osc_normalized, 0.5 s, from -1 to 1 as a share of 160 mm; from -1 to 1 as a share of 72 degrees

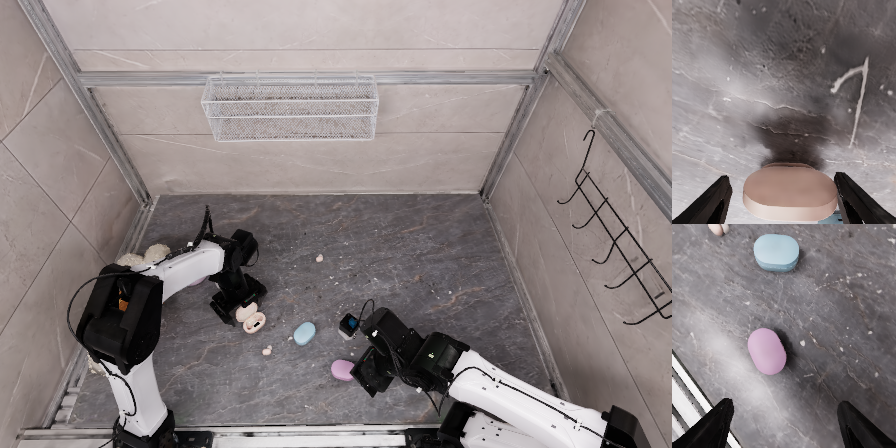R 149 -124 108, 31 38 -87, 77 -63 0, 76. L 298 172 39, -11 -8 -99, 70 -72 -2, 77. Camera -122 -53 891, 64 -1 -77, -1 -100 0

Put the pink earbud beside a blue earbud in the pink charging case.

[0.000, 0.000, 0.000, 0.000, 0.000, 0.000, -0.63, -0.241, -0.150, 0.084, 0.184, -0.260, -0.197, -0.47]
